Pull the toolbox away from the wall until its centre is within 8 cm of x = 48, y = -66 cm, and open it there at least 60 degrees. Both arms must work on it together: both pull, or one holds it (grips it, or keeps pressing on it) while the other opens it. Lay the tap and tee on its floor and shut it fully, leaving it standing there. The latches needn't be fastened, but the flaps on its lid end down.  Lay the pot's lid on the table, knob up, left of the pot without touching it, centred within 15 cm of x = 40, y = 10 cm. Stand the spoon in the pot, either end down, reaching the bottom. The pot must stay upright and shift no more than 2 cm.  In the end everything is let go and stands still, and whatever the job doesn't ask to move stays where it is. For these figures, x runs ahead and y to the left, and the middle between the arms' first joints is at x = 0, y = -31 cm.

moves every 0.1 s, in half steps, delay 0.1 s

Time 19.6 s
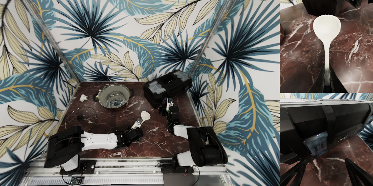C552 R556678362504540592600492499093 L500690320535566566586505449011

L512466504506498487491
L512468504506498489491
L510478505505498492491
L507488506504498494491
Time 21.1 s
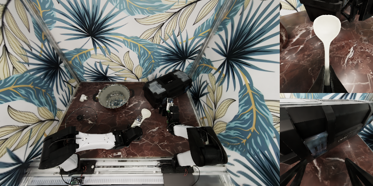C552 R556678362504540592600492499093 L500680323539560570588499452011

L407432549484508515491
L398432548476512522491
L406440539472518526491
L412452528466520528491
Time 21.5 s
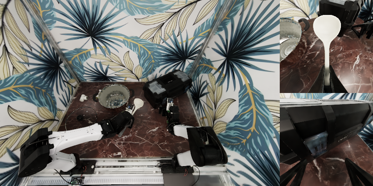C552 R556678362504540592600492499093 L484663337536563569590498456011

L424476510462524530491
L432494501460524530491
L438504494460522529491
L442508495461522526491
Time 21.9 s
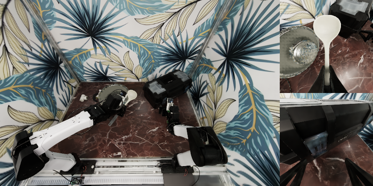C552 R556678362504540592600492499093 L473651345532572561588501453011

L446520499459520527491
L445528502459520527491
R508500486 L442534505456518526491
R516500475 L439536504456518526491
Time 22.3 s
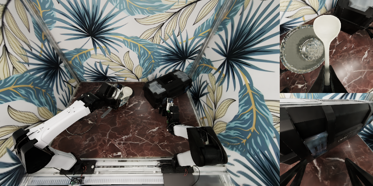C552 R556678362505540592600492499093 L463647351526581552586504450011

R515500473498494501500 L435546508452520525491
R510496477498488501500 L431554510450520526491
R496496491498478501500 L421578518444520528491
R488504496494472502500 L413596519439522530491
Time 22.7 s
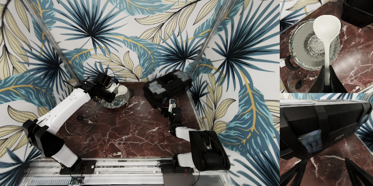C552 R560677360504540592600493499093 L452649360518590539585506447011

R480508499492470501492 L416616515436522529491
R477502502493468503492 L419626508437522526491
R476496509494466502491 L446622487446520521491
R478494511496466501495 L465610475455516515491
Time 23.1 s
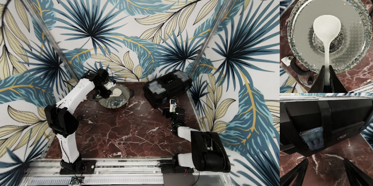C552 R559678360492543590599495511084 L438664369506598518581506442011

R478498509494464502492 L485586467467512509491
R477504507493464503494 L495572470474510504491
R476506505491462504493 L500564468477506502491
R474506506491462504500 L502564471478506500491
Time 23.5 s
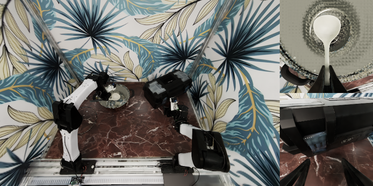C552 R558677362480544587597496525075 L436671368502599511579505438011

R474506504493462503500 L502556471480504499491
R473508502491464504500 L503548473480504499491
R477508500491466504500 L503542473480504499491
R477506500491468505500 L502538471481504501491
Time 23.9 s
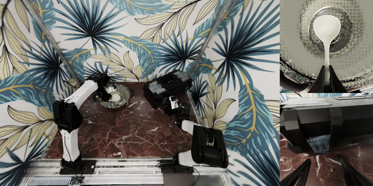C552 R556677364467546582592498538073 L436674368502599511578505438011

R478506500493472505500 L502538471481504501491
R480508497493476505500 L501538470480502499491
R483508496494482502500 L500536472481502501528
R487506494496488501500 L501526476485502499528
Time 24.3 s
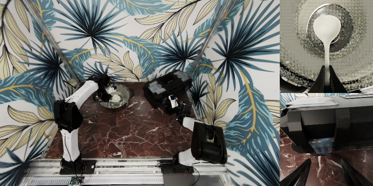C552 R555677364459547578589500546073 L436676367502600508578504437014

R490504495497490503500 L502512482490502497521
R490504497497492503500 L502502489
R492504497497494503500 L502498493
R495502498 L501496497
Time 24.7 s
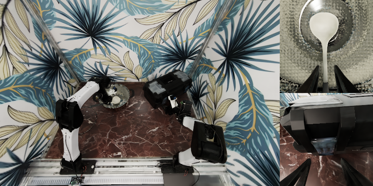C552 R554677364456547576587501549073 L436679365503600503577500437037

hold
hold
hold
hold
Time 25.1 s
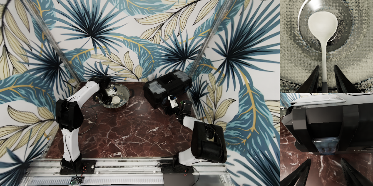C552 R554677364455547576586502550073 L436679365503600503577499436037

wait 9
R496504512 L498488501
R492510523 L498478501
R485510534 L498464501
R482504537 L498452501
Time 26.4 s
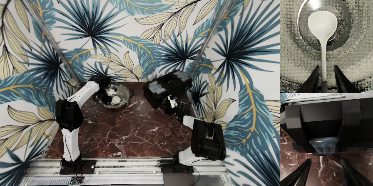C552 R554679365455548575586502550073 L436678364503600503577499437037

R480496536 L499444498506506500500
R484494532 L501440491508510499500
R492494523 L512442482516520498500
R497496514 L528434478526526494500
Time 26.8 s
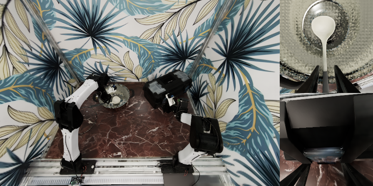C552 R551680370454548575586502551073 L436671364504600505575500434037

R499494509 L539442474531532492507
R498494507 L552454480536536493507
R498494507 L556472489536536493509
R497494508 L553480499535534491506
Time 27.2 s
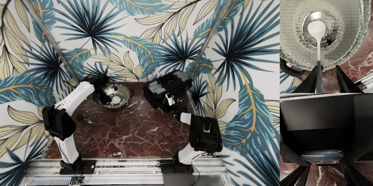C552 R551680370455548575586502551073 L442664357508598516564507424046

R498496505502500499460 L549482505535532491508
R497496503502500499460 L548480507537530490505
R492496490502502499460 L548478507537530490507
R486496475502506499460 L550476508539530489505
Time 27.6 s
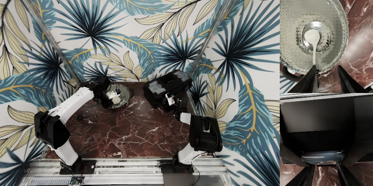C552 R550680371455548575586502550050 L447664354513596525552515416055

R476498456502512499460 L550476508538532487507
R470498434502514499460 L550478508538532487505
R467498425499516498490 L553478509540534487507
R468498424499516498490 L557476508542534486505
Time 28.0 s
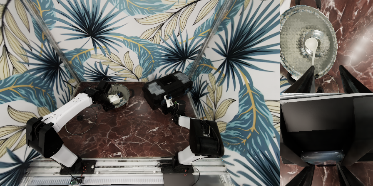C552 R546680364460548578590502544050 L452664352521591535540525412064

R470496428501516497490 L560476507544538485508
R473496429502516499490 L563472508545540485506
R475496430502518499490 L569470507552544484510
R475496430502518499490 L574470508556548483507
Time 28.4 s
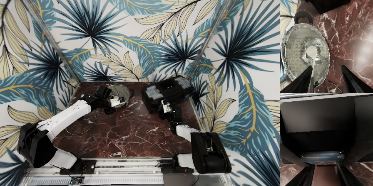C552 R541680354466549580592502538050 L457665350530586542527535410073

R478496431501520497490 L583468504561554481511
R480496433503520497490 L589464504567558478508
R486500443503520497490 L595462502570562477512
R495504453503520497490 L601456501576566475508
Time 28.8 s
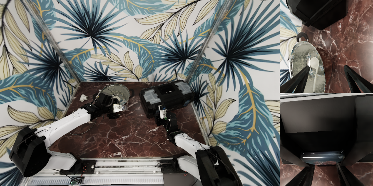C552 R534680342472549582595502531050 L467668347548573550504554416089

R506502472503516497490 L603452499578568474500
R513502484503512497490 L606450496582570473500
R519502493503508497490 L610452490582570473500
R519502495503508497490 L612462484580572473500
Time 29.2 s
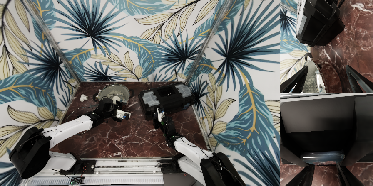C552 R532680340474549583596502529050 L477668345567555550488574434093

R519502495503508497490 L612468478576570475500
R519502493503508497490 L609466473576568475500
R518502495503508497490 L607466471570560475500
R516502498502508495490 L601466472564554477500
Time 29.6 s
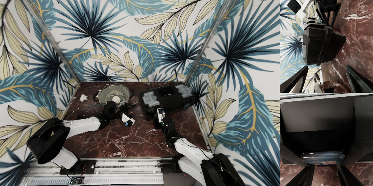C552 R532680339474548584596502529050 L492670342585537538477590463093

R513502501500508496490 L589466485551540478500
R514502503500506496490 L579458499541530480500
R511502502500506496490 L555456504531518481500
R510502503 L533462502523512487500
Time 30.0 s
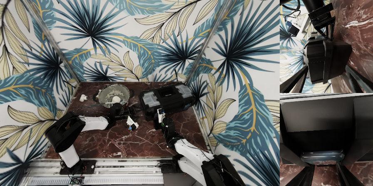C552 R532680338475548584596501528050 L505670341593525526477597487093

R510502503 L519472499515508490500
R510502503 L514478499512506491500
R510502503 L515480501510504492500
R510502503 L513480501509504490500
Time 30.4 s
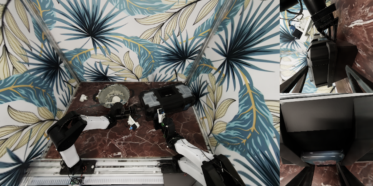C552 R532680338475548584596501528050 L506668340594523525479597491093

R510502503 L513484499506504493500
R510502503 L508490499504502494500
R509502501 L504494499
R509502501
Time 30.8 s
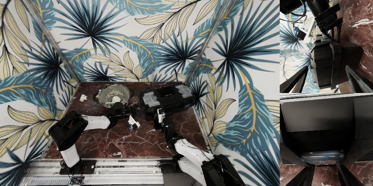C552 R532680338475548584596501528050 L508666340595519524482598495093

R509502501
R509502501 L498504501
R507502502 L498504501
R507502502 L498504501
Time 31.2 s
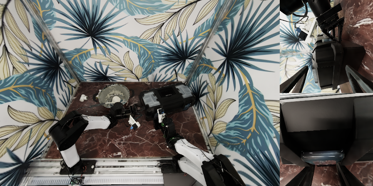C552 R532680338475548584596501528050 L508666341595518524482598495093

R507502502 L500504500
R504502500 L498504501
L498504501
L498504501
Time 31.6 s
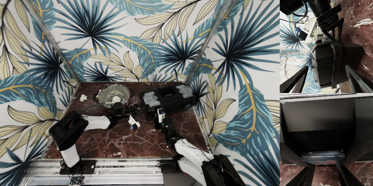C552 R533680339476548585596500527050 L508666341595518524483598495093

L498504501
L508504499
L518504497499496503500
L526502496
L530498499501492502500
L527498504500490500500
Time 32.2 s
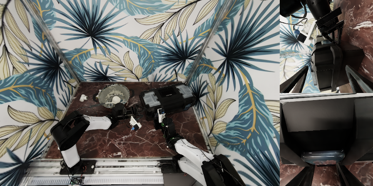C552 R533680339477548585596500527050 L511666339595519524482598494093

L526502507499488503500
L526502507498490501500
L528498506500490500500
L518498508500492500500
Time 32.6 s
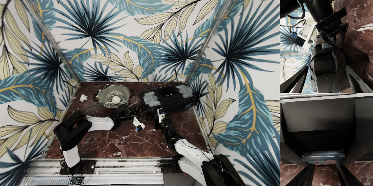C552 R533680339477548585597500526050 L516667339594519527482598493093

L510498509501492502500
R495502498 L507494506502494499490
R493502498 L505490507502496499490
R493502498 L507482506502498499484
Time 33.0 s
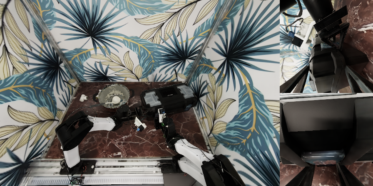C552 R534680339478548585597500525050 L516668339594520529481598492086

R493502498 L508474505504498499489
R493502498 L508472505505498496494
R493502498 L508470505505498496500
R490502497498494501490 L508472503507498495488
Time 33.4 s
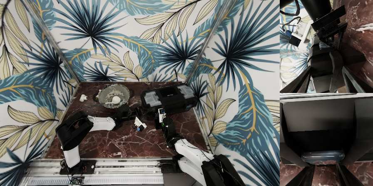C552 R534680339479548585597500524050 L516669339593522529480597491074

R492502497 L508470503507498495488
R490502497500494500490 L507472502505498496491
R488502496498492501490 L506478500505500496500
R488502496498492501490 L506478500
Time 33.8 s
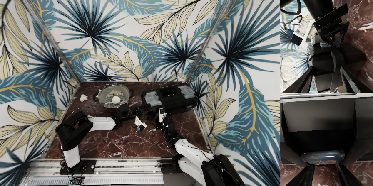C552 R535680339480548586597500523050 L517668340593521529480598491065

R488502496498492501490 L506478500
R488502496498492501490 L506478500505500496460
R488502496500492500490 L506480500
R488502496498492501490 L506480500
R488502496498494501490 L506480500
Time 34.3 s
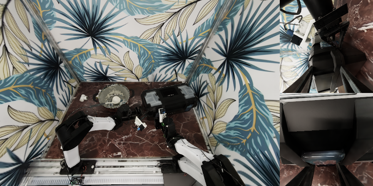C552 R535680339480547586597500523050 L517668340593522529480598491065

R490502495500494500490 L506480498
R490502497500494500490 L503468501496500495490
R493502498 L497456503488500492490
R493502498 L493436509476500488490
R492502497 L489420515464500484490
R492500497 L485404523454500481490
R492502497 L486398529449500479490
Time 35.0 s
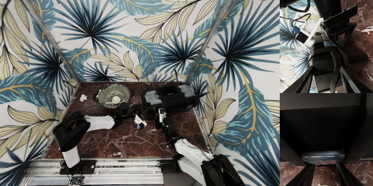C552 R535680339480547586597500523050 L516662341594522527483597480065

R492502497 L485396534446500476490
R495500498 L482398541445500474490
R495500498 L479400547445498474490
R494502496 L478402554442496473490
